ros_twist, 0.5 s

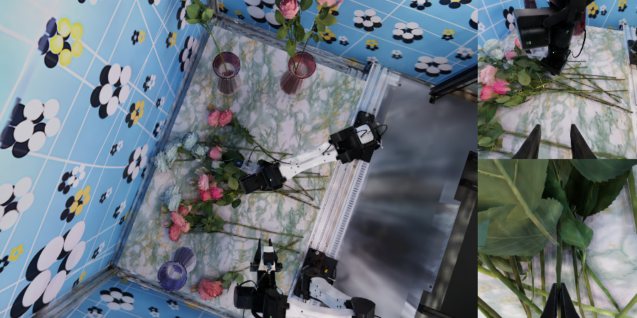R 340 -3 40, 16 -2 -99, -7 -100 1, 2. L 245 216 220, 30 -83 -47, -94 -34 0, 29. Camera 405 40 1210, 2 -6 -100, -93 -36 0

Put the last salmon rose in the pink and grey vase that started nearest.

right_twist: {linear: {x: 0.007, y: -0.012, z: 0.137}, angular: {x: -0.02, y: -0.29, z: -0.02}}
right_gripper: {position: 0.000}
left_twist: {linear: {x: 0.000, y: 0.000, z: 0.000}, angular: {x: 0.00, y: 0.00, z: 0.00}}
left_gripper: {position: 0.030}
